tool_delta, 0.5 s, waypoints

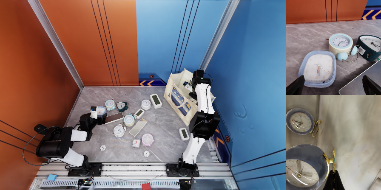R 401 667 554, 42 86 29, 68 -51 52, 3. L -341 819 495, 16 40 90, 99 -2 -16, 94. Camera 901, 0 76 65, 100 0 0

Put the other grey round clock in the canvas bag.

R485461579518490511497 L500500500
